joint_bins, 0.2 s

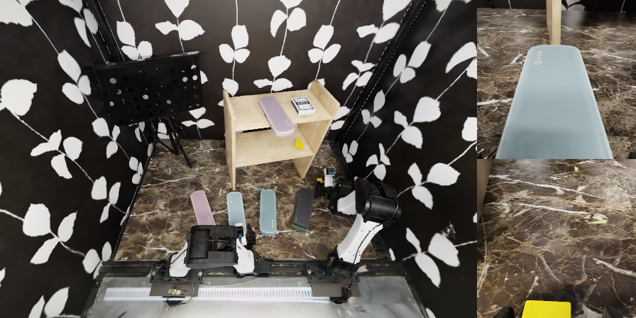R joints -16 111 31 51 -17 -9, 420 -375 23, 89 4 -46, 5 -100 1, 59. L joints -87 117 45 -34 -78 -107, 168 66 36, 97 10 -21, 10 -99 2, 90. Camera -138 79 887, 64 -2 -77, -1 -100 1

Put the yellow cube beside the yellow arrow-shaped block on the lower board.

128 128 128 128 126 128 45 129 109 128 111 131 145 243
